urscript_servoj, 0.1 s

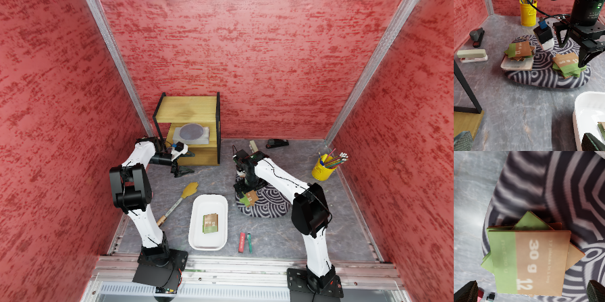R joints 42 121 107 -75 1 8, 304 -29 105, 1 -1 -100, 57 -82 1, 86. L joints 17 108 86 -76 69 99, 362 249 205, 22 -91 -36, -97 -23 -1, 87. Camera -118 13 883, 64 10 -76, 14 -99 -1
servoj([0.7317, 2.1181, 1.8731, -1.3115, 0.0094, 0.1336]) # right
rq_move(3) # right
servoj([0.3040, 1.8864, 1.5077, -1.3280, 1.2040, 1.7311]) # left
rq_move(2) # left

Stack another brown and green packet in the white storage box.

servoj([0.7385, 2.1172, 1.8252, -1.2561, 0.0216, 0.1537]) # right
rq_move(0) # right
rq_move(1) # left
